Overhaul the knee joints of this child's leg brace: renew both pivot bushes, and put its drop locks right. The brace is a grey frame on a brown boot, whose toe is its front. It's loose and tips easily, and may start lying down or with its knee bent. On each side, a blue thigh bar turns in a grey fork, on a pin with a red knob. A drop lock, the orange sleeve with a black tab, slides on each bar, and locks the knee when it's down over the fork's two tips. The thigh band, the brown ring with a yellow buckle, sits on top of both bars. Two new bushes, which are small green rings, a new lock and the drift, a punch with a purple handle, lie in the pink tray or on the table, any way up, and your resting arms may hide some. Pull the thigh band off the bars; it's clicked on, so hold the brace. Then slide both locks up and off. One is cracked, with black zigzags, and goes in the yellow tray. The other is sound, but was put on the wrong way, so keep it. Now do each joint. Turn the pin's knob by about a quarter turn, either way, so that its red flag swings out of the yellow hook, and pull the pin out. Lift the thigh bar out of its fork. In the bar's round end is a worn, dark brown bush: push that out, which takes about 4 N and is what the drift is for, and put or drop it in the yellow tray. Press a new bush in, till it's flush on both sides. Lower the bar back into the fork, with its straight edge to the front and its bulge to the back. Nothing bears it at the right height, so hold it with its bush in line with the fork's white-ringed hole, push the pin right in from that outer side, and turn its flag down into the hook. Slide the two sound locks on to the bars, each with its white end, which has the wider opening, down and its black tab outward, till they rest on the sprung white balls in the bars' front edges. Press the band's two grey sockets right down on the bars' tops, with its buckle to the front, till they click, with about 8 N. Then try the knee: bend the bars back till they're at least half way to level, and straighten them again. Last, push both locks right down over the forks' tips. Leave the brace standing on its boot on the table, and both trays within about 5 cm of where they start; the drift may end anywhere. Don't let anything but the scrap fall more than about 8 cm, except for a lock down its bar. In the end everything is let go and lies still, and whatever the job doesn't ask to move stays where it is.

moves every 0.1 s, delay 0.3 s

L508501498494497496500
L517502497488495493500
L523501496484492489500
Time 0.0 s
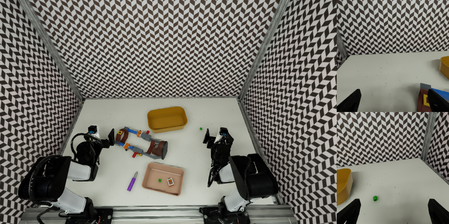C550 R564689375517513598598505482093 L412688374508512599600501492094

L521500496481488488500
L517509495477485487500
L515516492473484487500
L514518490472483488500
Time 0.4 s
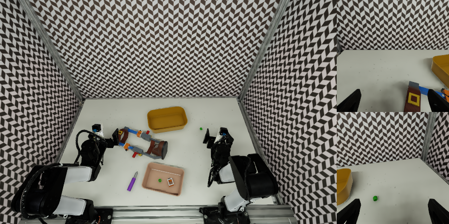C550 R564689375517513598598505482093 L419686374508519598600494493094

L514517488472483488500
L515514486473483488500
L515513485474483488500
L516514484473483489500
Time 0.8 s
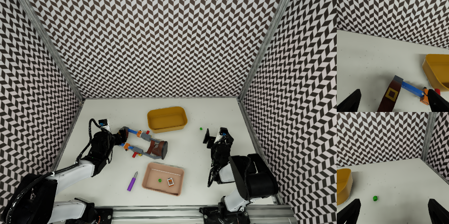C550 R564689375517513598598505482093 L429686374504539592598480504094

L516517483472483490500
L516518482472484490500
L516516480473484490500
L517515480473485490500
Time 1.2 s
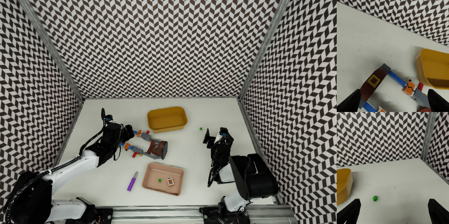C550 R564689375517513598598505482093 L438685373502557582593469520094

L519514479473486490500
L520514479472486490468
L520514477472487489468
L520514477472487489482
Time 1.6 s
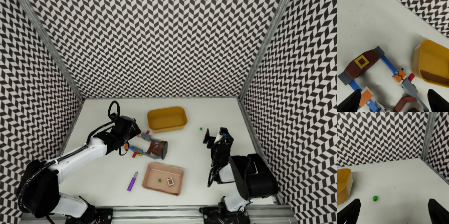C550 R564689375517513598598505482093 L446686371501572569586464536094

L520514475471488489500
L519513476471488489500
L519513476471488489500
L518513475471488490500
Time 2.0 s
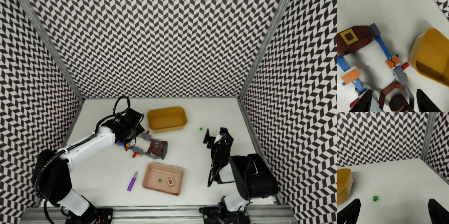C550 R564689375517513598598505482093 L455687370505586550574463556062

L517513475471488490500
L516513475471488489500
L515513475471489489500
L514513477471489489500
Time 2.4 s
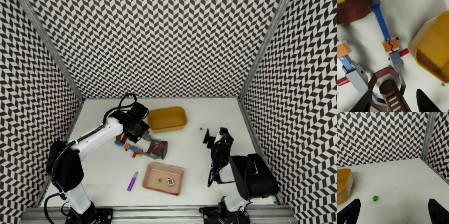C550 R564689375517513598598505482093 L462689369513593534564466569062

L513513478470488489500
L512514478471488489500
L510514478471489489500
L509515478475491492500
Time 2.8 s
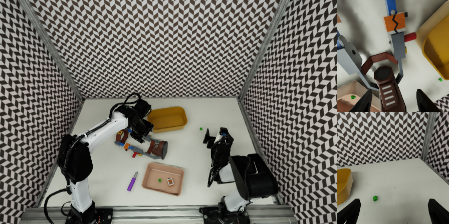C550 R564689375517513598598505482093 L470692367525596513552475582062

L508515479480494494500
L507514480484496497500
L504511482487497498500
L502513484489497500500
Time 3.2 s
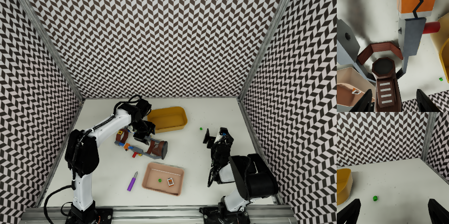C550 R564689375517513598598505482093 L474696365535594499543485589062

L500515485490498501500
L499518484491498502500
L499519484491499503500
L500519484491499503500
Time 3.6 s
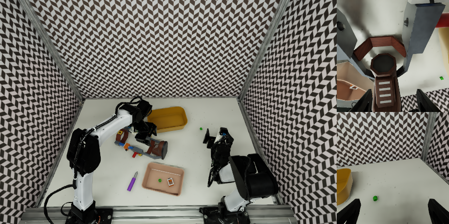C550 R564689375517513598598505482093 L476698364540591494539489591062

L500515485492500503500
L498513485492499503500
L497511485492499503500
L496510485492499503500
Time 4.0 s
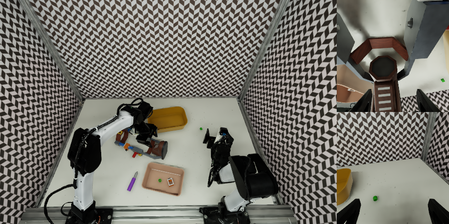C550 R564689375517513598598505482093 L477700364540591494539489592062

L496510485492500503500
L495510484491500503500
L495509485492500503500
L496506488493500502500
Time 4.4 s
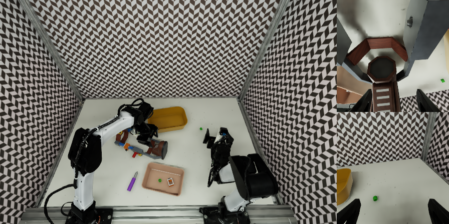C550 R564689375517513598598505482093 L478701364541591494538489592062

L497502492496500501500
L499500496
hold
hold
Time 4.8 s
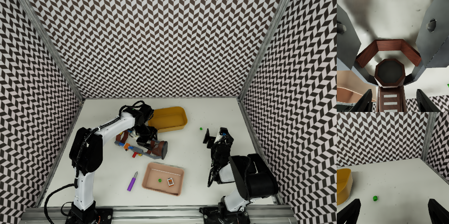C550 R564689375517513598598505482093 L477704361539592489538495592062

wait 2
L501503500
L502507499500500501500
L504510499
L506511501
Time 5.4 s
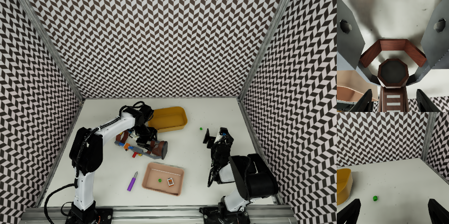C550 R564689375517513598598505482093 L477704360538591487538497592062

L505514502
L505515503
L504511505
L505509506
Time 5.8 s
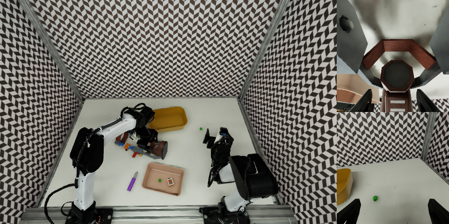C550 R564689375517513598598505482093 L477706358538591485539499592062

L505509505
L504510504
L504511504
L504511504
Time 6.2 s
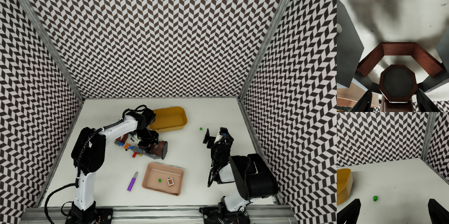C550 R564689375517513598598505482093 L478709357538591485539499592062

L505511504
L504508504
L503505505
L501503506
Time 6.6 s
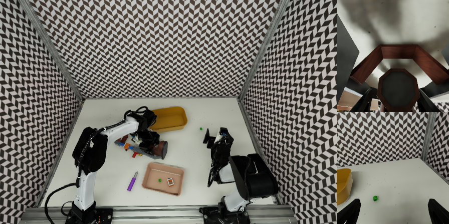C550 R564689375517513598598505482093 L479711357538591485539499592062

L501503506
L501503505501499500460
L501503505501499500460
L499503503500499501460
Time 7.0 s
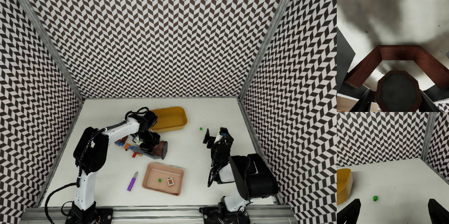C550 R564689375517513598598505482093 L480713357538591485539499592062

L499502503501499501460
L499503503501499501460
L499502503
L499503503
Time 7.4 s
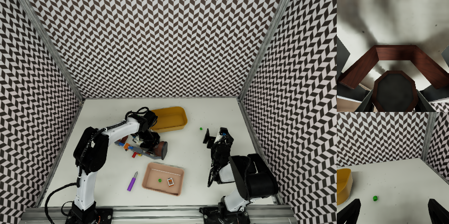C550 R564689375517513598598505482093 L480713357538591486539498592052

L499502503
L500502502
L500502502
L500502502
L500502502
L500502502
L500492502
L500481502502501501490
L500472502505504503490
L500463503510506505490
L500459504515509507490
L501458505518512507490
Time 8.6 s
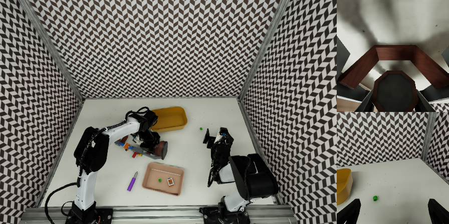C550 R564689375517513598598505482093 L480713358538591485538499593052

L502458505518512506490
L502459506518512504490
L500460507517511503490
L499460508517510503490
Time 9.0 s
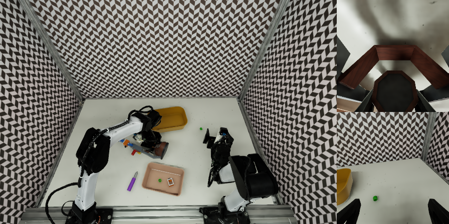C550 R564689375517513598598505482093 L480711358526596490544497590052

L499461510520511504490
L498461512522512506490
L498462514526514508490
L497462517528515510490
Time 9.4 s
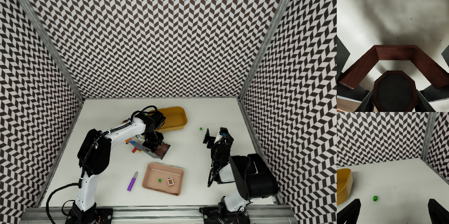C550 R564689375517513598598505482093 L482710358521598495551494586052

L496463521531516511490
L494464525532516512490
L493465527534516512490
L492466531534515513490
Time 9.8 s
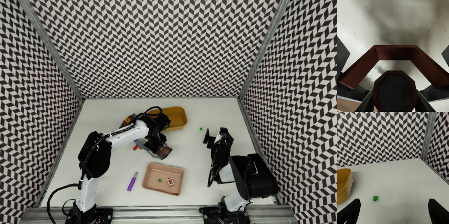C550 R564689375517513598598505482093 L484708357513599506563488577052

L490467534535513514490
L490467537535512514490
L489468538534510513490
L489469538532508511490
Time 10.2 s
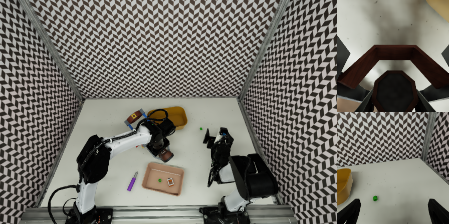C550 R564689375517513598598505482093 L486707355507598518575483564052

L489471537531506510490
L489472536529505510490
L490473534530506510490
L491475533530507511490
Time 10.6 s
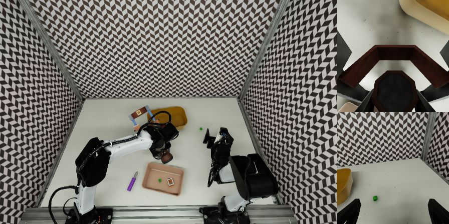C550 R564689375517513598598505482093 L487706357502594535585480548052

L492477532531508512490
L492479532531508513490
L492481531532509513490
L492483529532510514490
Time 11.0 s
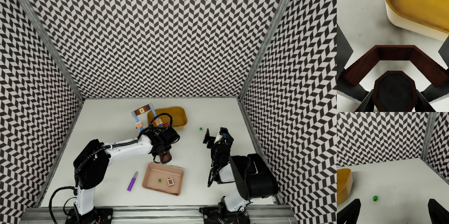C550 R564689375517513598598505482093 L487706360500587549591480537052

L500500500500500500490
L500500500500500500490
L498495499497499499490
L498496497
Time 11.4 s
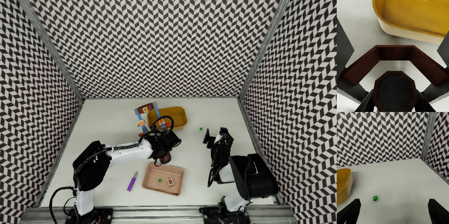C550 R564689375517513598598505482093 L488706361498580560594481528052

L498496497
L498496497
L495488498498501502490
L491481498498502504490
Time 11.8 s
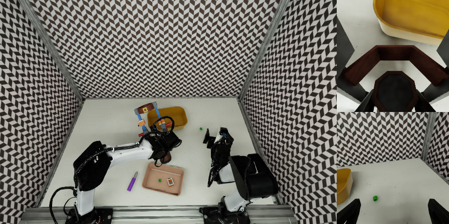C550 R564689375517513598598505482093 L487706361498580560594481530052

L496470504503503503490
L502460510508504502490
L505455516514505501490
L508450522519506500490
L509448527523505499490
L509447530527505498490
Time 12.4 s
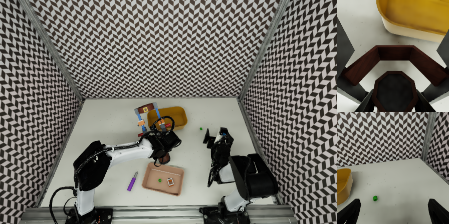C550 R564689375517513598598505482093 L486706360495582557595485529052

L506448531529504499490
L505447529530503499490
L505445529531503499490
L504445528531502498490
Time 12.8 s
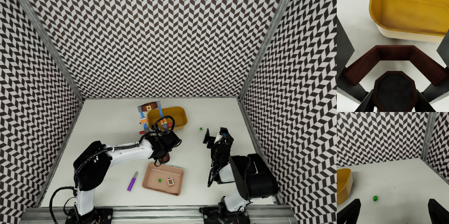C550 R564689375517513598598505482093 L487705362496579561597488522052

L503445527530502498490
L503445525529501497490
L501446523528501497490
L500448521527500497490
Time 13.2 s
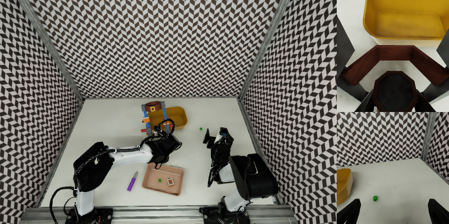C550 R564689375517513598598505482093 L488706364497570571599491513052

L500449519527500497490
L500449517526500496490
L501450515525500496490
L502451514524499496490
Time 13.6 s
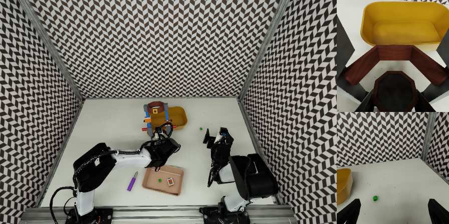C550 R564689375517513598598505482093 L487707366498560580600495506052

L501454512522499496490
L500458512521498496490
L500460512521497496490
L500461511520497496490
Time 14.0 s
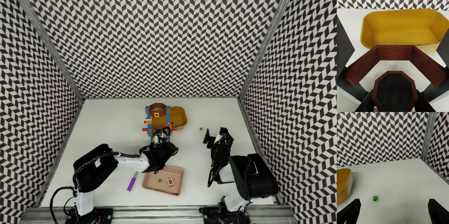C550 R564689375517513598598505482093 L487707367501552585600499500052

L500464510517497496490
L499466509514496496490
L499469508512496496490
L498471507511496496490
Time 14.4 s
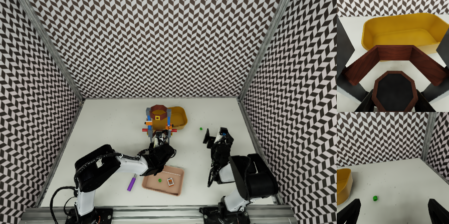C550 R564689375517513598598505482093 L486708367502546589600502497052

L497474507510496497490
L497475506510496497490
L497475506509496497490
L497474507509496497490
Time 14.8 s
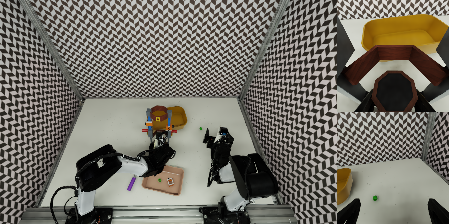C550 R564689375517513598598505482093 L486708367502543590600502497052

L498474507508497497490
L498474507508497497490
L498474507508497497490
L498475507508496497490
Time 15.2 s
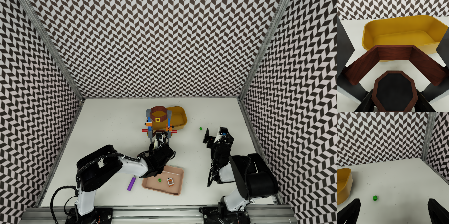C550 R564689375517513598598505482093 L486708366502542591600502497052

L498475507508496496490
L500475506507497494490
L502477506506498493490
L504479505505498493490
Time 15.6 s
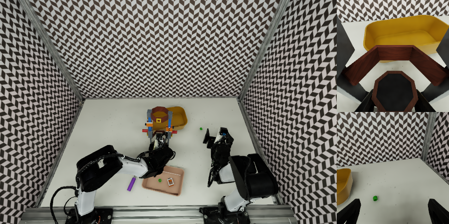C550 R564689375517513598598505482093 L485708366500541591600506497052

L505482503504499493490
L505484502503500494490
L505488501502500495490
L504493501501501497490
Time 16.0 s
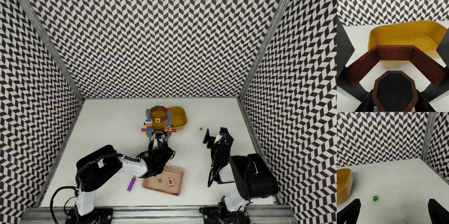C550 R564689375517513598598505482093 L484706368498538592600505500052

L503499500
L503502500
L503502500
L503502500
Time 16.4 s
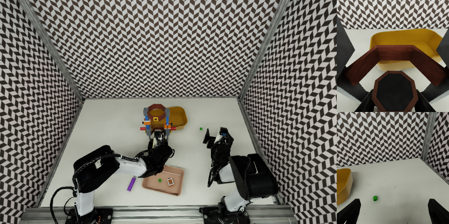C550 R564689375517513598598505482093 L485702368499535594600501501052

L503502500
L503502500
L503502500
L502502500
